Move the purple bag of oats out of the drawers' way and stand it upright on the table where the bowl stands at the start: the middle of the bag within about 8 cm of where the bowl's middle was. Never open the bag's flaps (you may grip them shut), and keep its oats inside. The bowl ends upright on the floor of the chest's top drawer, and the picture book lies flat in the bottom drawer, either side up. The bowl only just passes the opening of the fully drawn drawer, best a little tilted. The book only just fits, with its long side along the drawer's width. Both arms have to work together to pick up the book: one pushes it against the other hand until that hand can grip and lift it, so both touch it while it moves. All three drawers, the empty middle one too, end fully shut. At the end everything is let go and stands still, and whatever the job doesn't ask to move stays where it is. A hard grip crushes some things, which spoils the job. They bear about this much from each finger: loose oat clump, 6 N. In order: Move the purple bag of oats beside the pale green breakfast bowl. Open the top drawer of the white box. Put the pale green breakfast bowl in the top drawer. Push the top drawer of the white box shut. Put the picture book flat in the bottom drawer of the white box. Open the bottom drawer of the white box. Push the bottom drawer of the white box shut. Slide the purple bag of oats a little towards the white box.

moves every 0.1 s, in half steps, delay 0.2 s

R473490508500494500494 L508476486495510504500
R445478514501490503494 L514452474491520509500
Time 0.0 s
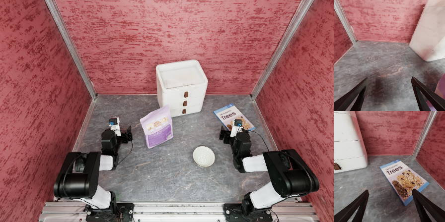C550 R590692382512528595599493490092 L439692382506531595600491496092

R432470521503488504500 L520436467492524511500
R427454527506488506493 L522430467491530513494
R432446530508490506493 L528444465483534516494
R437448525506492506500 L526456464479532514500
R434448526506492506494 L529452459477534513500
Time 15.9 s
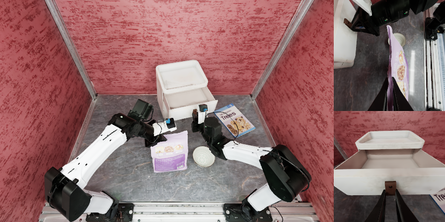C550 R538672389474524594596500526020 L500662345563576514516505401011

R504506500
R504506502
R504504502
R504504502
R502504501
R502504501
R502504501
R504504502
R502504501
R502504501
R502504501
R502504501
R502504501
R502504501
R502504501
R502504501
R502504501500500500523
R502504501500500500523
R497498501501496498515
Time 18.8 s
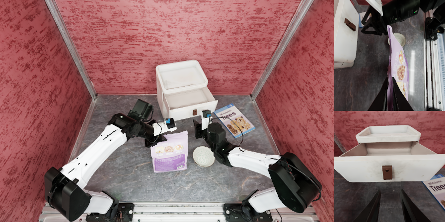C550 R541675382474527593596501526042 L500662345563576514516505401011

R528564434468460501505
R521566427465454502505
R506548442474464502500
R500542444476464503500
R500536445478466502500
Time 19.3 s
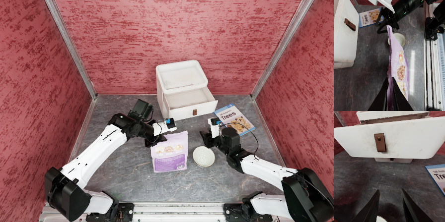C550 R551686371458543580590508543046 L500662345563576514516504401011

R505538444478466502500
R506526458484476500500
R501522460486476501500
R500520462487478502500
R505518464487482502500
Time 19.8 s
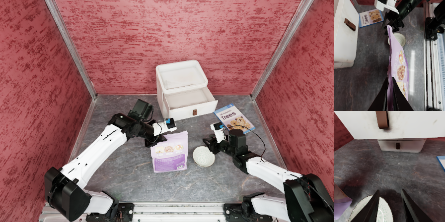C550 R553692364447552567583515554046 L500662345563576514516504401011

R503516465490482502500
R499512468490484502500
R501512469492484502500
R502512471492486502500
R503512472492486502500
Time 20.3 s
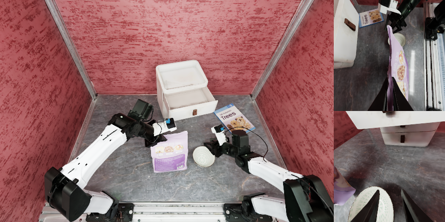C550 R555696360442555560578519559046 L500662345563576514516504401011

R500508475492488502500
R498506478495490502500
R496502482495492502500
R497500485496494503500
R498500487
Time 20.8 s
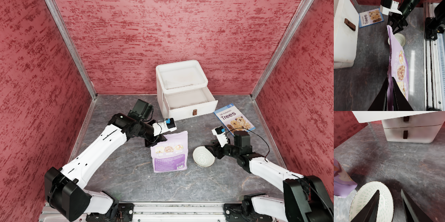C550 R556697358439557556576521562046 L500662345563576514516504401011

R497498489
R497498489
R498498492
R500500496
hold
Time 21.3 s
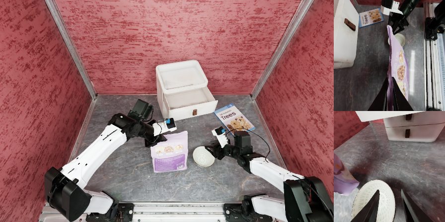C550 R555697357438557554574522563046 L500662345563576514516504401011

hold
hold
hold
R500518500
R500530500
R501536503
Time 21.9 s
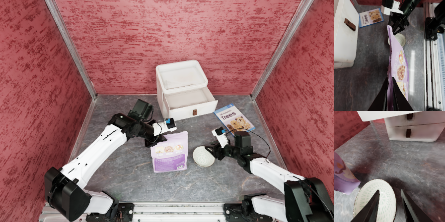C550 R555697356437557553574522564046 L500662345563576514516504401011

R499522506
R498510512507500499494
R499506515509502500494
R498510512506502501500
R500514509
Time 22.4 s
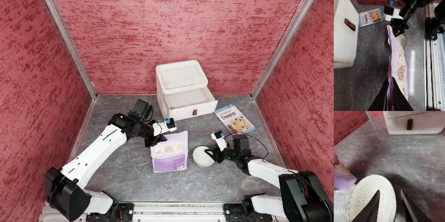C550 R555703354437559551574524563045 L500662345563576514516504401011

R500512509
R499512511
R499508511
R499502511504502500494
R500500509504502500494
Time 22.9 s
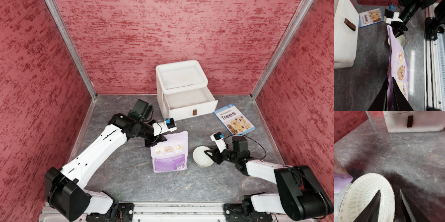C550 R555707355437558552574523563041 L500662345563576514516504401011

R501502507503502499488
R502504505501502498488
R502504505501502498488
R503506504498502499488
R501506503498502499488
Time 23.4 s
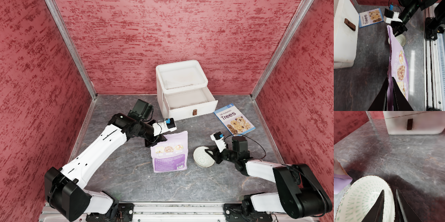C550 R555706355437556553574522564026 L500662345563576514516504401011

R502504501498502499491
R502504501498502499493
R504504500499502497495
R503504499499502497495
R503504499499500497504
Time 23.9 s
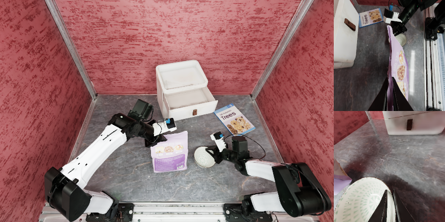C550 R555707356437556553574523564013 L500662345563576514516504401011

R503504499
R503504499
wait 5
R503474499498504499500
R502444501500510500500
R504416502500514500500
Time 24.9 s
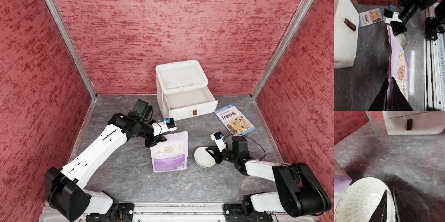C550 R555706356437556553574523564013 L500662345563576514516504401011

R500416509504512502500
R497402514504512505500
R497398514504512505500
R497386510503514506500
R496398512508510506500
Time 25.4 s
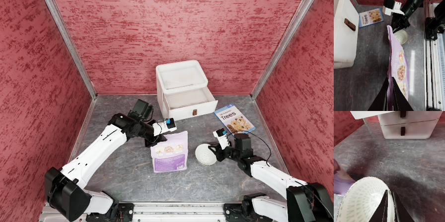C550 R557697355443559557580521557012 L500662345563576514516504401011

R497396510507512508500
R498396508505514507500
R498378508505514507500
R497386510510512507500
R500384509511512508500
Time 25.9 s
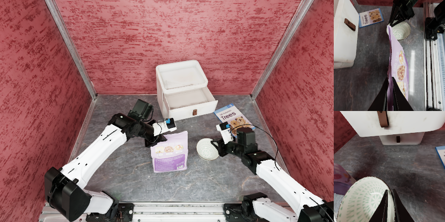C550 R558684356449561561584521550012 L500662345563576514516504401011

R500390504510514507500
R500376504510514507500
R499384506513512509500
R501380507513512509500
R501382503511514508500
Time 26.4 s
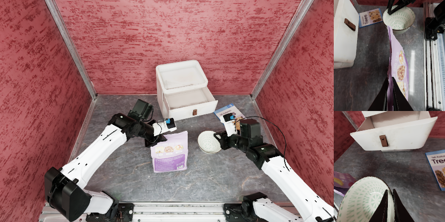C550 R559671357454561564588521544012 L500662345563576514516504401011

R501368503511516508500
R498388504513512509500
R498394512511514508500 L528494494
R496398520507516508500 L553488490
R491392525510516507500 L565484489502498501490
